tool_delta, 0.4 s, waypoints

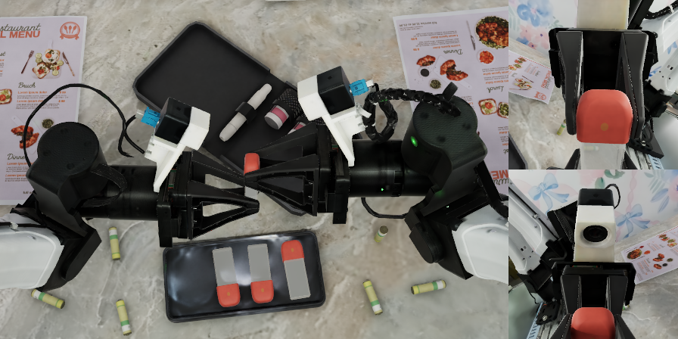R 7 640 248, -100 4 1, 2 45 89, 29. L -6 676 229, 100 3 -3, -2 -47 -88, 25. Camera 850, 0 93 36, 100 0 0

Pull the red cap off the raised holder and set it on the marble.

R544491497499511482471 L470502498499492487475
